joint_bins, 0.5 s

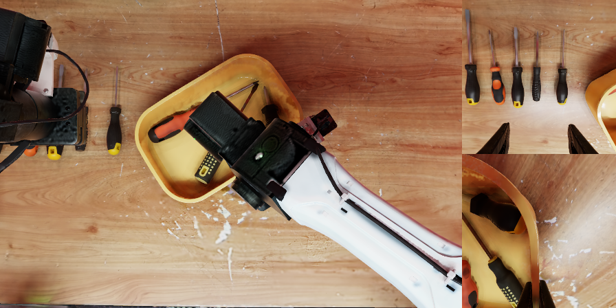R joints 51 109 80 -55 6 106, 262 -33 62, 17 1 -99, -82 -55 -15, 5. L joints -13 89 73 -62 -3 -14, 312 242 131, 20 2 -98, 1 -100 -1, 59. Camera 159 4 757, 17 0 -99, 1 -100 0

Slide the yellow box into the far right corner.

97 116 123 126 125 109 0 128 127 128 128 128 128 163
